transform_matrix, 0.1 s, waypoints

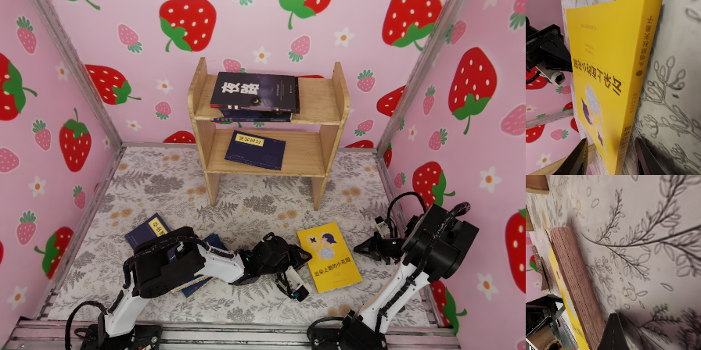R 272 -389 11, 23 72 -66, -17 -63 -75, 0. L 224 -202 32, 31 -80 -52, -19 48 -86, 43. Camera -120 -62 872, 64 0 -77, 1 -100 1
right matrix: 0.958 -0.171 0.229 0.272 -0.285 -0.635 0.718 -0.389 0.022 -0.753 -0.657 0.011; gripper: 0.000
left matrix: -0.933 -0.190 0.305 0.224 -0.360 0.480 -0.800 -0.202 0.006 -0.856 -0.516 0.032; gripper: 0.043

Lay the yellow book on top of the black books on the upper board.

right matrix: 0.960 -0.178 0.214 0.264 -0.278 -0.608 0.744 -0.379 -0.002 -0.774 -0.634 0.010
left matrix: -0.925 -0.197 0.325 0.226 -0.380 0.477 -0.792 -0.200 0.001 -0.857 -0.516 0.025
